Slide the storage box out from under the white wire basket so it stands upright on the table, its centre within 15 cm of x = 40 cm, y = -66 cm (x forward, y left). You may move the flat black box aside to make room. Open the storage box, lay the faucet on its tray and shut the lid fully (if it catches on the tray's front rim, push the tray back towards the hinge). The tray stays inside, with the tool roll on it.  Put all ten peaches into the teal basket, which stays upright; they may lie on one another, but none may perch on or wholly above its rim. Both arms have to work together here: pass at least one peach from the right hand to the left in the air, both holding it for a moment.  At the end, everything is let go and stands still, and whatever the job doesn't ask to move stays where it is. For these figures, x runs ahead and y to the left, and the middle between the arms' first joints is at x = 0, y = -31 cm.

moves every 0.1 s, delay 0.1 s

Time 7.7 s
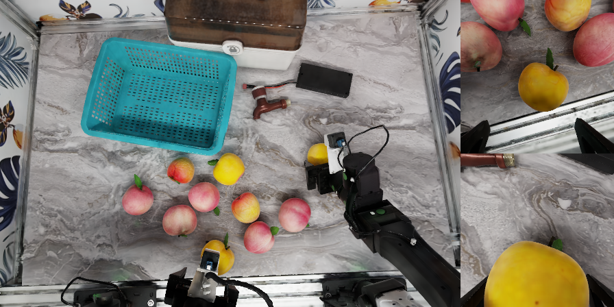C579 R558689282485577562597499523094 L484671213506592539597505474093

R499502510504501502500 L515535517499502495500
R499499506503500502500 L514533515499502496500
R500501504501501501460 L514535514499503496500
R501503501500501501460 L516536515499503495500
R501504501500501501460 L514529512498503495500
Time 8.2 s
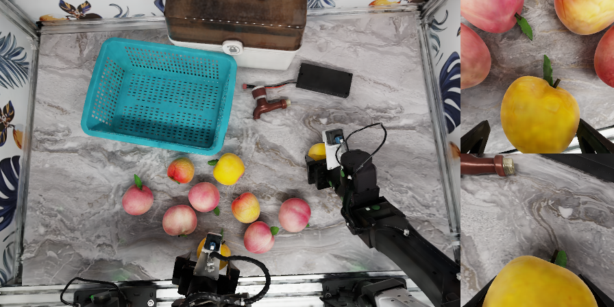C579 R558689285485574565597500523077 L485685219505592540597506476093

R502493490500500501460 L513516507498503495500
R504481479499500501460 L514504502498503494500
R504481478499500501460 L511501500499503495500
R501478472 L507502499498502497460
R499484466494500499490 L504502499498502498460
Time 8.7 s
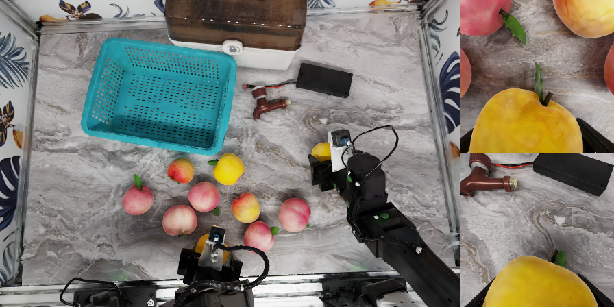C579 R558681284484570569597500523076 L487690222507592540597504475086

R498485462492500499490 L503502499498502498460
R487476464493500499490 L501489493498501499460
R478470468493501498490 L498476488499501499460
R472468475494502498490 L495457486499500499460
R475468480494504498490 L493442487
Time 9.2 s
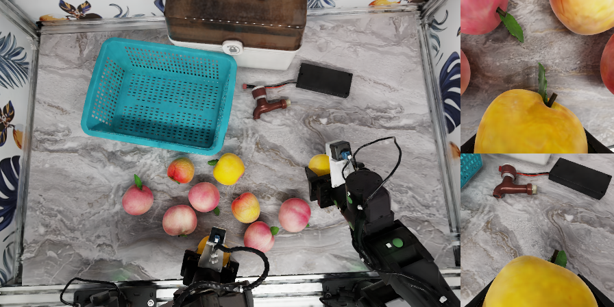C579 R550668274480571568596502527076 L487688221508592538596503473078

R492485485494506497490 L489442497
R505498488494506496490 L482454505
R512507491495506496490 L478467509499498504490
R510507493496504497490 L480475509499499504490
R507504495498503498490 L486477508
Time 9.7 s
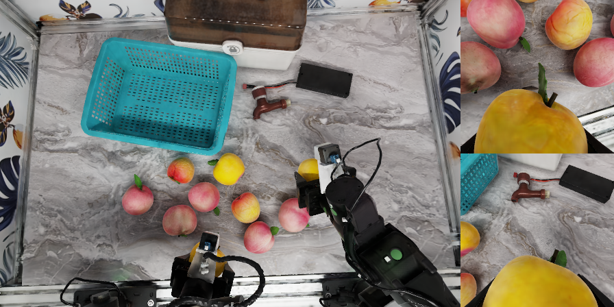C579 R545661270481573566597502525076 L485671221510592538597500474078

R506503496498502498490 L491479507
R505502497 L493481507
R504501498 L495483506
R502499499 L496483505
L498483506
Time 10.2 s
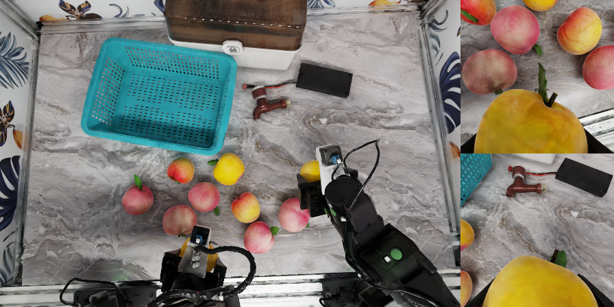C579 R546663269484575564597500524076 L481667223508592538597502474078

L498483506
L498483506
L499485503
L501487502
L502489501
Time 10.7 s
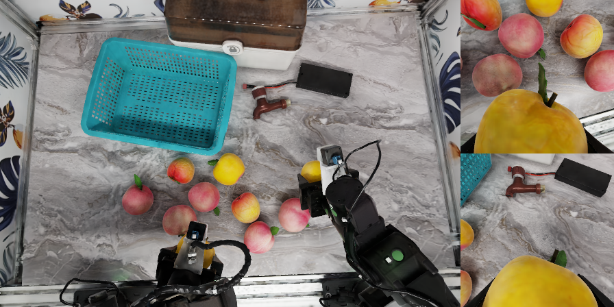C579 R546662269484575565597500523076 L479665225507592537596503474078

L502489501
L502489501501500497490
L502489501501500497490
L502491501
L501494501
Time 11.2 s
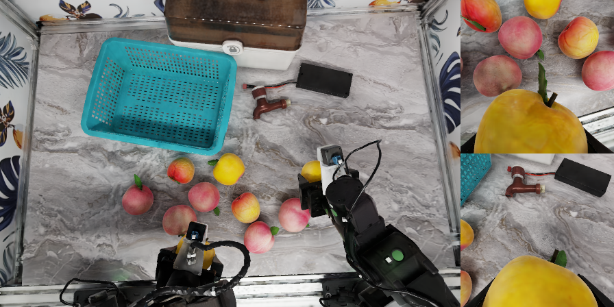C579 R546662269485575565597500523076 L480663225509592538596501473078

hold
hold
hold
hold
hold
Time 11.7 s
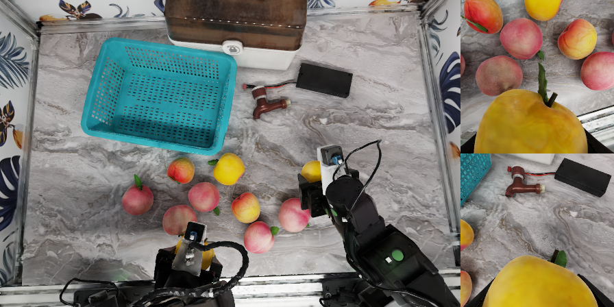C579 R546662269485575565597500523076 L479662225509592538596502473078

hold
L496496514499499500490
L493492528498499501490
L494492525
L495493525497502502490
L494495526495504503490
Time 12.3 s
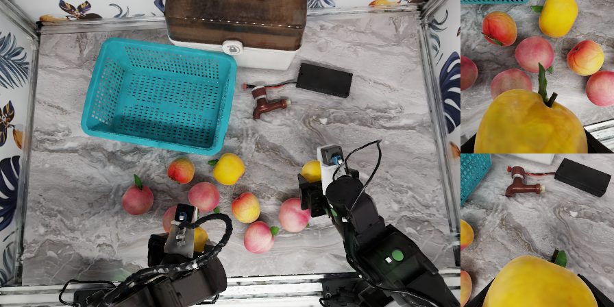C579 R546662269485575565597500523076 L476659233508592538598500478078

L491494535494502504490
L494497525496503503490
L496498522495505503490
L495498525494505503490
L494494535494503503490
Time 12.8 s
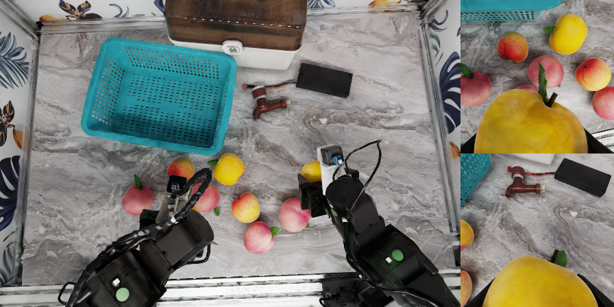C579 R546662269485575565597500523076 L472655245506594534598502479078

L496497526496502502490
R491498505500498500490 L497498523495504502490
R482496511500497500490 L494498525494503502490
R475495515500496500490 L494495534494502502490
R480499511499496499490 L495498525495502502490
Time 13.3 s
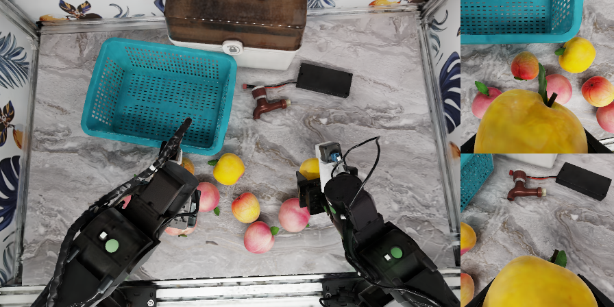C579 R544661271484574565597500524076 L468651259504595530598502481078

R476499513499496499490 L495500523494503502490
R471497517499495499490 L493500525493502503490
R462496522499493499490 L491499534493502502490
R472499515499495499490 L492503525494501502490
R472499515499495499490 L490507522494502502490
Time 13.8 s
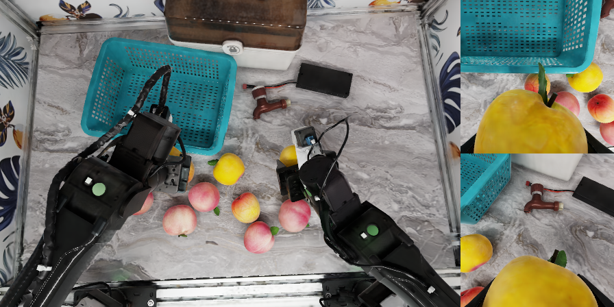C579 R533658278480575563595500531076 L464647273501596527598503483078

R469499515498494499490 L489509524493502502490
R462498520498492499490 L487509533493501502490
R472502512497494498490 L489510525494500502490
R473504510496493498490 L487515521493501502490
R470504511496493497490 L485517521493501502490
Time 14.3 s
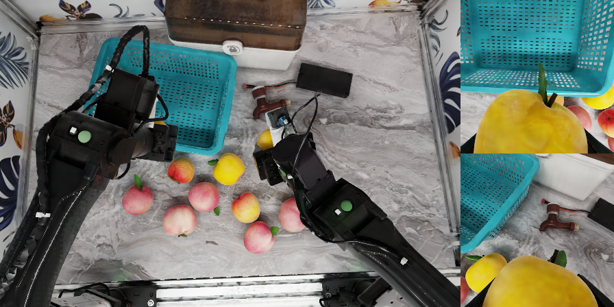C579 R521654286475573563593500536076 L457648285499597522599505485078

R462503516496492497490 L482520529493501501490
R471508509496493497490 L486519522494500501490
R472510508495493497490 L485523518493501501490
R471510509494492497490 L484524518493501501490
R462507516495491497490 L481528524493501501490
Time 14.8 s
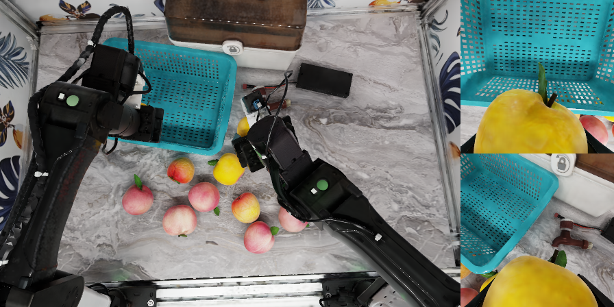C579 R510651293471573562590500543076 L449652294496598517599506486078

R471511508495493497490 L485525518494501501490
R472516506494492496490 L483527516494500501490
R470520507494492496490 L484527518495501501490
R462519514494490496490 L480530524495500500490
R471521507494492496490 L486527517495501500490
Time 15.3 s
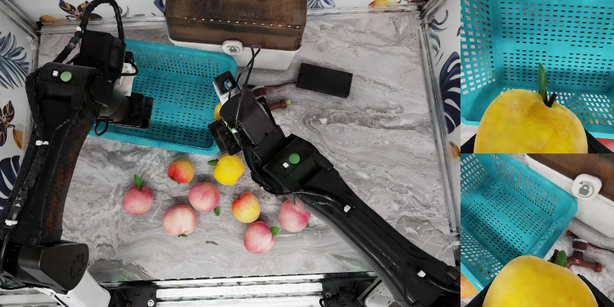C579 R497649301467573559587500549076 L441659302495599513599507486078

R472527505494492496490 L485531513494500500490
R471530506494491496490 L487532512495501500490
R463533512495490496490 L485536516496500500490
R462541512494489496490 L488543513496501500490
R465547509494489496490 L488546510497500500490
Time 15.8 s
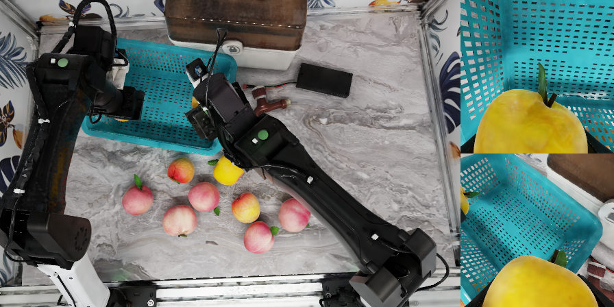C579 R485653309462574556582499557076 L433668308493599508599508487078

R467549507494490496490 L491546507
R469550507494491496490 L495549502
R470550507495491497490 L497551500
R474549504495492497490 L498548499
R477552503495493497490 L500535501
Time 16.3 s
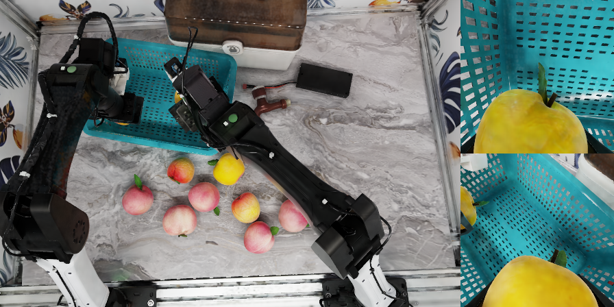C579 R474666316459576550577499564076 L429681308493600506599508487078

R477552505496494498490 L501524503
R480547503496495498490 L502518502
R480549504497496498490 L501517499497500499514
R481550505497497499490 L501518496496500500509
R484540502497497499490 L502501495496500500508
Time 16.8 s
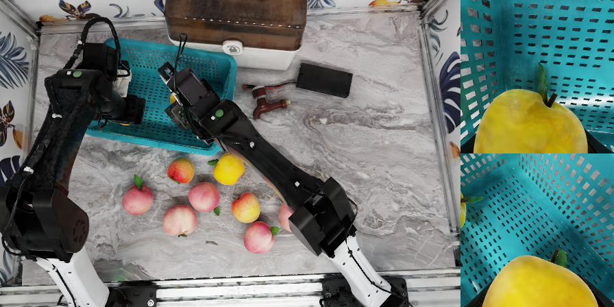C579 R468680320458577548574499567076 L429685310493599508599508487082

R489532497497498499490 L503481496
R493522493497498499490 L503471498
R493515492497498499514 L504459498
R494515492497498499509 L505455493
R494515492497498499508 L505450488
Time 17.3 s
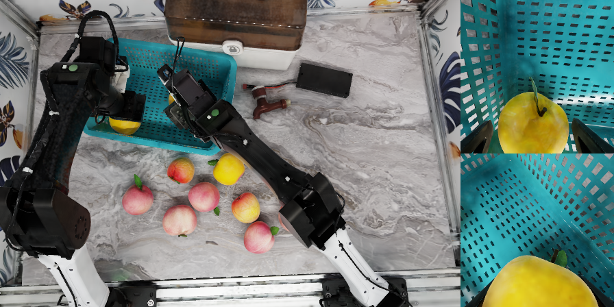C579 R466685322458577547574499567081 L429680311493599507599508487087

R495518492497498499500 L504460488
R502504488497499498500 L504461470500500498500
R509486485 L506460452501500497500
R514470483 L507459444504501497500
R515447484 L509458453510501496500
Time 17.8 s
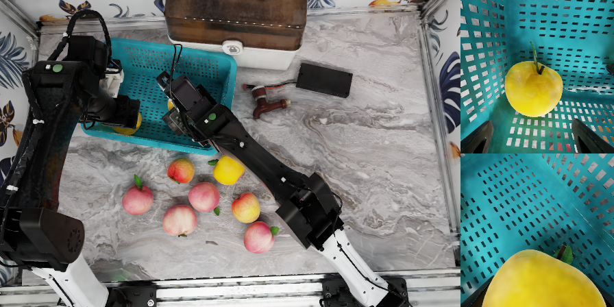C579 R466690318460581543573500569085 L429670300493600502599507486087

R514428487503500503500 L510469459511501496500
R510436490504500504500 L509482475509501496500
R511449489502500502500 L509489476508501496507
R513463486 L509491473508501496507
R516469484 L509490462508501496500
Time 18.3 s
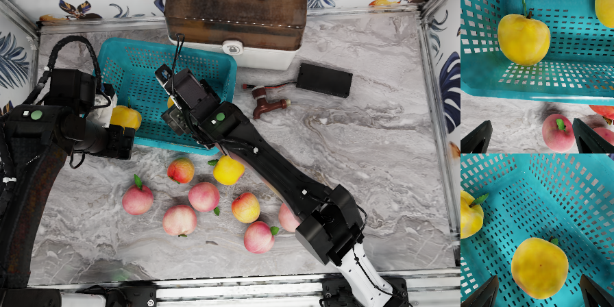C579 R469673315457578546573500569085 L431663284496600509599505485090

R514473485 L509486473508501496500
R511473489 L508487475510501496500
R508477493 L508493473509500496500
R507483494 L508498461508501496500
R507485494 L508494473507500496500
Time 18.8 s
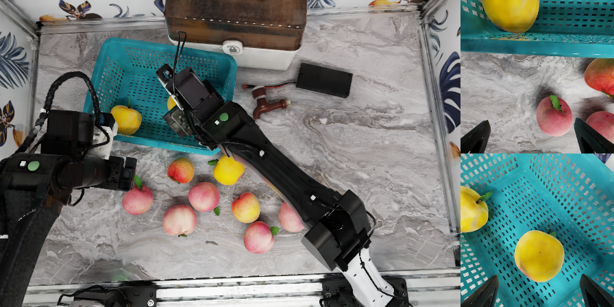C579 R471669313458579544573500569085 L432663269498599514599504483092

R506484494 L508495475508500496500
R505484496 L508500475508500496500
R503486498 L508506468506500496500
R502493499 L507502473507500496500
L507504487507500496500
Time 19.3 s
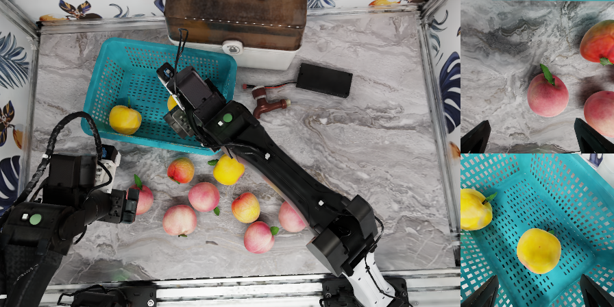C579 R472665312458579545573500569085 L434666255501598519598502482092

R501505500 L507508495506499497500
R501505500 L507510499504499497500
R500504501 L506508501504499497500
R500503501 L506504503505499497500
R500503501 L506503503505499497500
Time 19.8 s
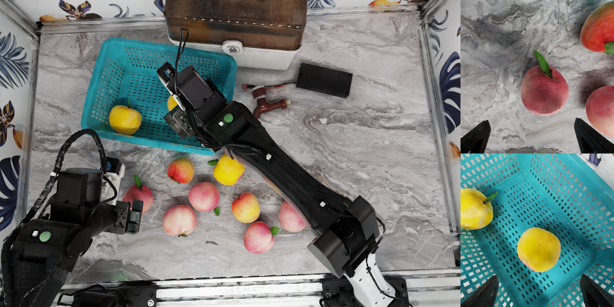C579 R472665311458579545573500569085 L435671251502598520598502482092

R500503501 L505502502505500498500
R500503501 L505502502505500498500
R500503501 L505502501505500498500
R500503501 L505500502504500498500
R500503501 L505497502504499498500
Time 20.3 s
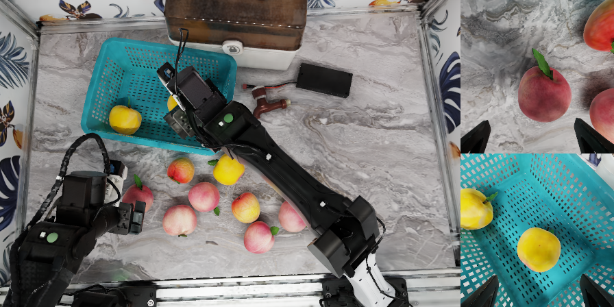C579 R472665311458579545573500569085 L435674250503598521598501481092

R500503501 L505494503504499498500
R500503501 L505495503504499498500
R500503501 L504495502503499498500
R500502501 L504495502503500498500
R500502501 L503495501503500498500
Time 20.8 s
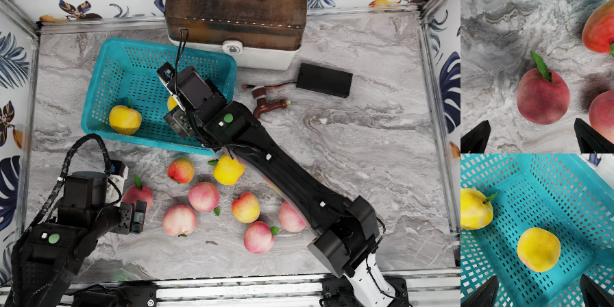C579 R472665311458579545573500569085 L435674251503597523598501482092

R500502501 L502497500
R500502501
R500502501
R500502501
R500502501
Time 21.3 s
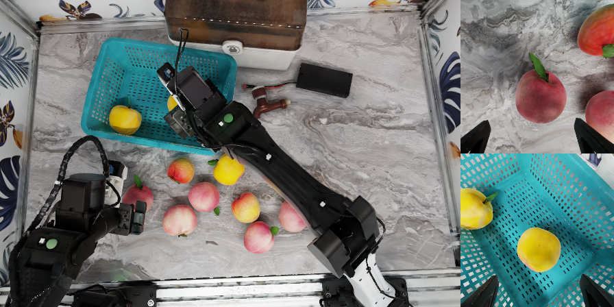C579 R472665311458579545573500569085 L436673251505597526598500482092

R499502501
R500502501
R500502501
R500502501
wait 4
R500498500
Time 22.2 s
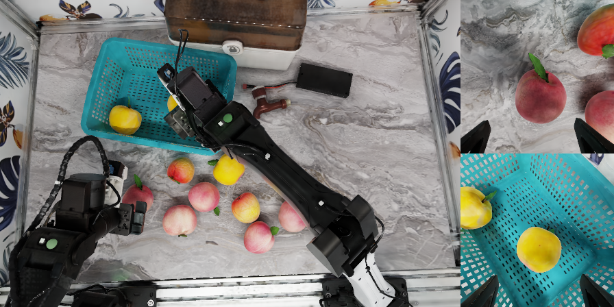C579 R472666311458579544573500569085 L436673251505597526598500482092

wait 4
R510496489 L501511503
R520493478 L502521506
R521489477 L503521506
R520468478503501503500 L504521508
R521462477504501504500 L504520512
R527468471503501503500 L504524513
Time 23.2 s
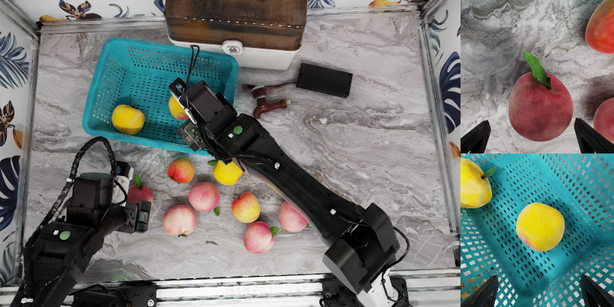C579 R480669304461582541572499569085 L437681252505597523598500481092

R529472469502501503500 L504524512
R529475469502501503500 L504522514
R529480468501501503500 L504520514503499500500
R529483468502501503509 L503513512503498500490
R529484468502502503509 L503505509503499500490
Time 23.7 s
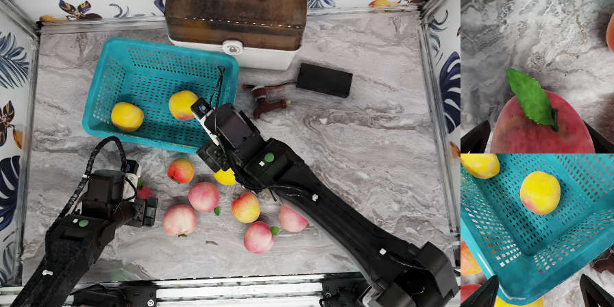C579 R492665291461583541572499569086 L438691254505597523598500481091

R529484469502502503505 L501500507503499500494
R528485469502502503500 L501499505502499500460
R529489469502502502500 L500500502501499500460
R529492468 L500500501500499500460
R529495468501502502500 L499491498500499500460
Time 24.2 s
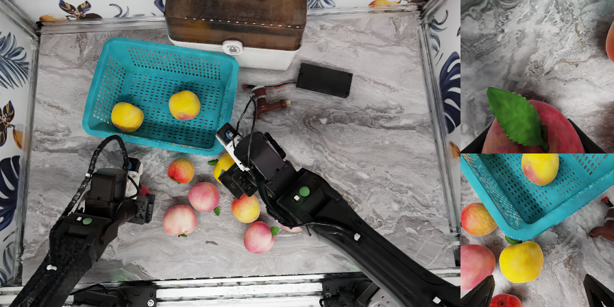C579 R505664278462583541572500569093 L438692256505597525598500481069

R530497468 L499481495500499500460
R530498469500502502500 L498473493500499500460
R530499468 L499462496
R530500468 L500456499
R531503467499502501500 L500454499
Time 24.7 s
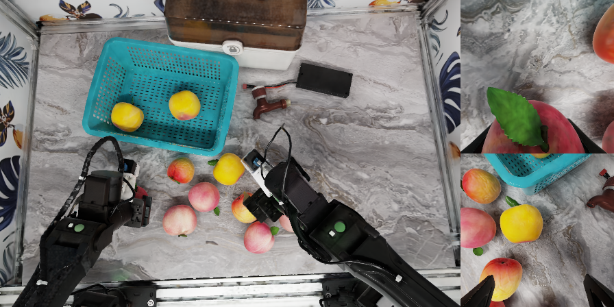C579 R517665265462583541572500569093 L438685254505596526598499482069

R531505466 L501457503
R532506465498502499500 L502460507
R533508463497502499500 L503462511497500501490
R533509463497502499500 L504469513497500501490
R531510465497502498500 L503477511496500502490
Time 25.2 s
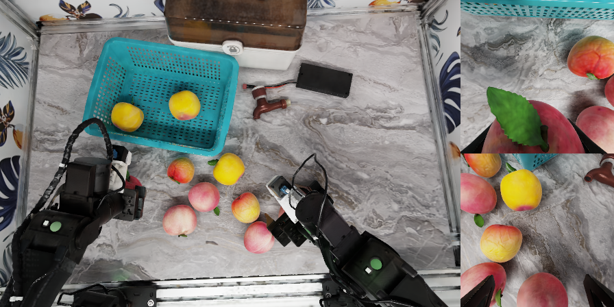C579 R529666253461582542573500569093 L440669260506596528598499482069

R529511469496502498500 L503482509497500502490
R525510473496502498500 L502485508497500501490
R519509479496502498500 L500487505
R515512483496502498500 L499491503
R512515487496502498500 L498493500
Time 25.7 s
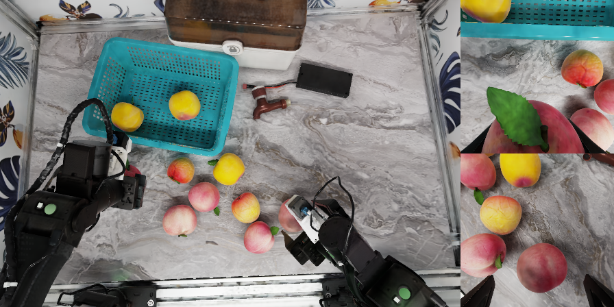C579 R537668245461582542573500568093 L441664264506597525598499481069

R510516489497501498500 L498495500
R509514490 L499494501
R507510492 L499494502
R506509493 L499495502
R505508495 L499497501
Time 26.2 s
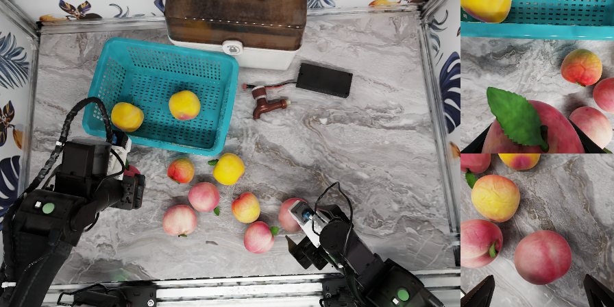C579 R540673242464584539573500568093 L441663264505597525598499481069

R505507496
R503504497
R502501498
hold
hold
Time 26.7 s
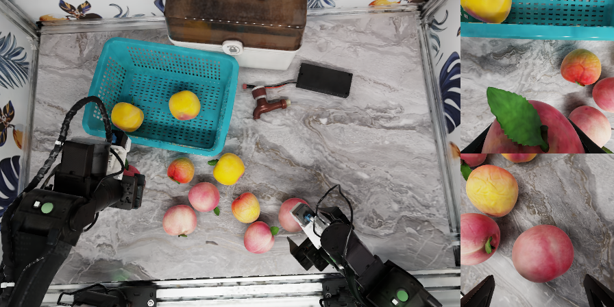C579 R541675241464585539573500568093 L441662264505597524598499481069

R502500499
R502500498
R501500499
hold
hold
hold
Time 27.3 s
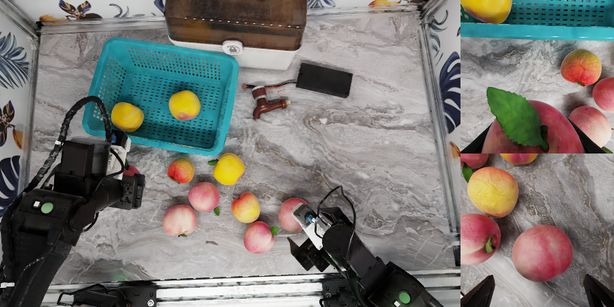C579 R541675241463584540574500568093 L441662264505597524598499481069

hold
R500509504 L501491513500502500490
R499517510 L501483525500504500490
R498518512 L502481529500506500490
R492518514 L501486530499508500490
R487516515502498502500 L502492529497510501490
R485516516503498503500 L502495532496510501490
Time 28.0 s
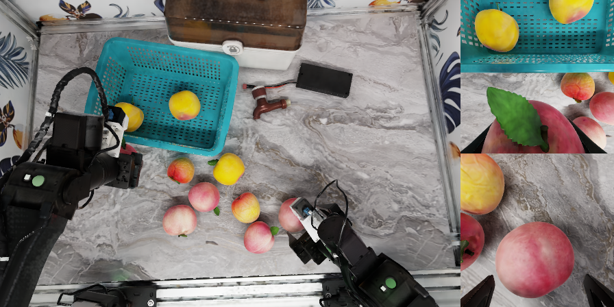C579 R542683243467586538576500565093 L441656276505596527598501478069

R485514517503498503500 L503502534497511500490
R484512517504498504500 L503507534497511500490
R484511517504498504500 L504511533497511499490
R488506513504498503500 L505515534497511499490
R491500509504498503500 L504519534497511499490
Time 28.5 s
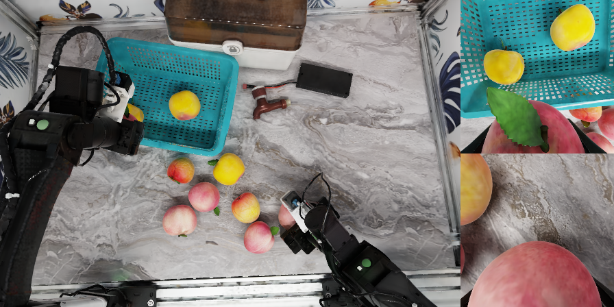C579 R539691247467587538575500566093 L441656293506597524595502468069

R493495507504498503500 L504520532497510499490
R495496504502498502460 L504522533497510499490
R497498502501498501460 L504522533498510499490
R498499501501498501460 L504521532498510498490
R501490496501499501460 L504526529497509498490
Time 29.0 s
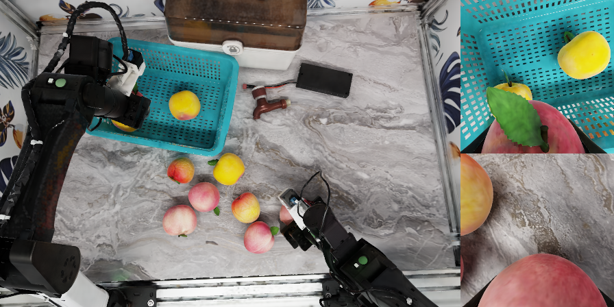C579 R537691249465585540575501566078 L441664309507597523591503459069

R505482492501499500460 L504530527497508498490
R508479489500499500460 L504530520497508498490
R510472486 L504535514497507498490
R510466484497499498490 L503537511498506498490
R508466487497500498490 L503532511499505498490
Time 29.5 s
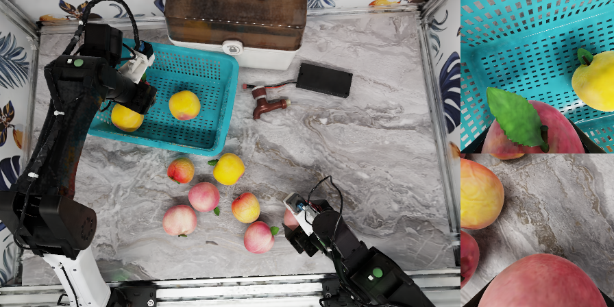C579 R539684246462583542575500567078 L442675319509598519588502453069

R502464491497500498490 L503534509500503498490
R498466493495500496490 L503535507500503498490
R496469495496500497490 L503532504500502498490
R492468501497501497490 L503526501499502498490
R490471504497502497490 L502519498499502498490
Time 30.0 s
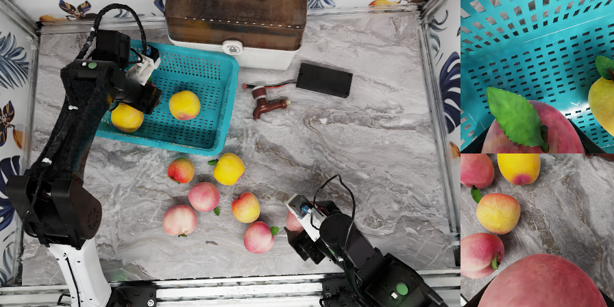C579 R537669246461582541573501568078 L442685322509598520587502451069

R493479504498502497490 L502513497499502498514
R498487502499503498490 L502511496499502498509
R504496498499503498490 L502508496498502498507
R504495499 L502508496498502498500
R502494500 L502506496498502498500
